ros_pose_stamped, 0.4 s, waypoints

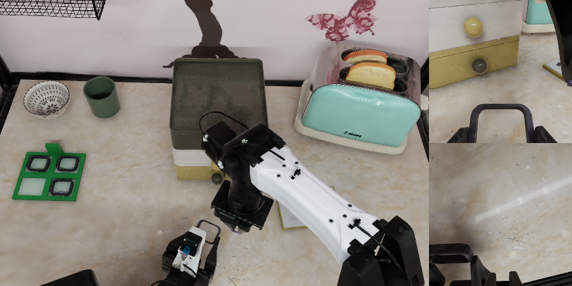R 285 -57 117, -16 5 -99, -43 -90 2, 13. L 276 10 75, 89 -41 -21, -42 -91 -1, 49. Camera 5 0 867, 54 -1 -84, 1 -100 2
right_pose: {position: {x: 0.2855, y: -0.0568, z: 0.1173}, orientation: {x: -0.972, y: 0.218, z: 0.082, w: 0.008}}
right_gripper: {position: 0.0128}
left_pose: {position: {x: 0.2762, y: 0.0098, z: 0.0746}, orientation: {x: 0.758, y: -0.170, z: 0.617, w: 0.130}}
left_gripper: {position: 0.0494}

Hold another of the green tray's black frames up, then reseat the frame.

right_pose: {position: {x: 0.2874, y: -0.0476, z: 0.1140}, orientation: {x: -0.972, y: 0.220, z: 0.081, w: 0.011}}
right_gripper: {position: 0.0000}
left_pose: {position: {x: 0.2741, y: -0.0189, z: 0.0825}, orientation: {x: 0.738, y: -0.158, z: 0.642, w: 0.136}}
left_gripper: {position: 0.0343}
